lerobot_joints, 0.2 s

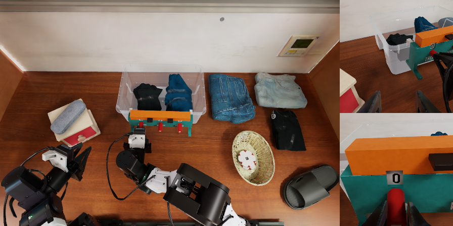R joints 61 122 60 47 61 15, 359 98 126, 99 -1 -14, -2 -100 -3, 16. L joints 40 37 25 -17 61 27, 249 265 219, 88 -39 -26, -41 -91 1, 32. Camera 60 -15 820, 47 -1 -88, 0 -100 1
{"right_j1.pos": 61.0, "right_j2.pos": 122.2, "right_j3.pos": 59.7, "right_j4.pos": 46.7, "right_j5.pos": 60.8, "right_j6.pos": 15.2, "right_grip.pos": 17, "left_j1.pos": 39.7, "left_j2.pos": 37.4, "left_j3.pos": 24.8, "left_j4.pos": -17.3, "left_j5.pos": 60.7, "left_j6.pos": 27.1, "left_grip.pos": 33}

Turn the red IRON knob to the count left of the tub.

{"right_j1.pos": 61.6, "right_j2.pos": 123.0, "right_j3.pos": 59.6, "right_j4.pos": 47.1, "right_j5.pos": 62.2, "right_j6.pos": 13.4, "right_grip.pos": 33, "left_j1.pos": 39.7, "left_j2.pos": 37.4, "left_j3.pos": 24.8, "left_j4.pos": -17.3, "left_j5.pos": 60.7, "left_j6.pos": 27.1, "left_grip.pos": 33}
